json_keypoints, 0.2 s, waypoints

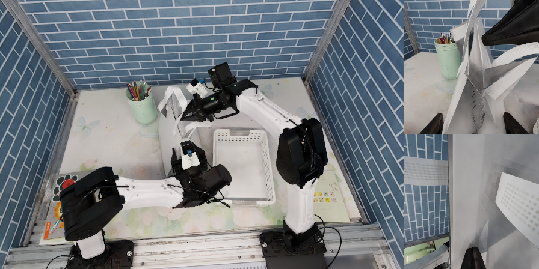R 376 26 230, -4 88 -47, 19 -45 -87, 0. L 290 28 169, 95 28 -13, 28 -96 -1, 62. Camera -113 -20 860, 55 -2 -83, -6 -100 -1
{"right": {"points": [381.0, -80.1, 286.0, 374.0, 30.3, 238.4, 377.9, 21.2, 221.0]}, "left": {"points": [175.9, -5.8, 184.0, 301.6, -11.6, 168.4, 278.6, 67.2, 169.2]}}

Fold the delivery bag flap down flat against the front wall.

{"right": {"points": [378.8, -73.5, 281.1, 370.7, 36.3, 232.4, 374.4, 27.0, 215.0]}, "left": {"points": [175.5, -6.4, 183.5, 300.2, -10.2, 166.1, 279.0, 63.4, 167.1]}}
